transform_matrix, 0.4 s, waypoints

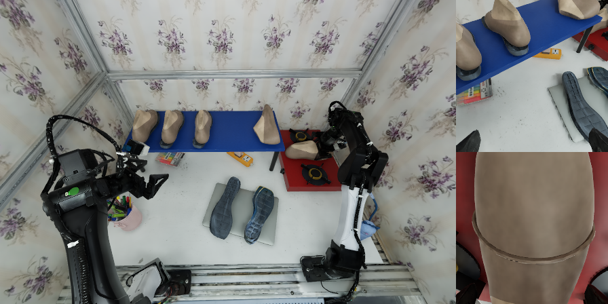R 486 -404 96, 16 19 -97, -99 7 -15, 94. L 262 281 322, 67 -55 -50, -62 -78 2, 95. Camera -74 83 789, 64 -6 -76, -8 -100 1
right matrix: -0.042 -0.986 0.162 0.486 -0.980 0.072 0.188 -0.404 -0.197 -0.150 -0.969 0.096; gripper: 0.094
left matrix: 0.400 -0.622 0.674 0.262 -0.295 -0.783 -0.548 0.281 0.868 0.020 -0.496 0.322; gripper: 0.095

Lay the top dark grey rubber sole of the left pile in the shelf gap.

right matrix: 0.003 -0.958 0.287 0.474 -0.987 0.043 0.156 -0.392 -0.162 -0.284 -0.945 0.183; gripper: 0.078
left matrix: 0.397 -0.618 0.679 0.263 -0.294 -0.786 -0.544 0.280 0.869 0.017 -0.494 0.322
